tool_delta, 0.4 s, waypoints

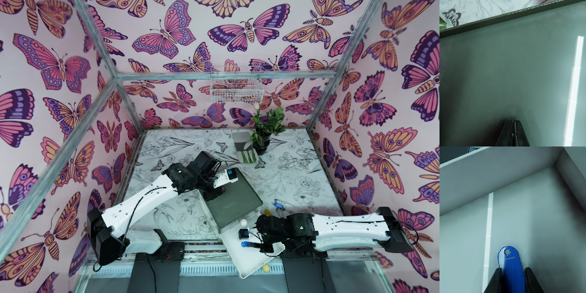R 113 807 167, -59 80 -4, -5 1 100, 23. L 6 679 331, 58 80 14, 22 1 -97, 0. Camera 902, -1 77 64, 100 1 0

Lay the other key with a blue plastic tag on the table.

R513501496500504500497 L493502501500497499500
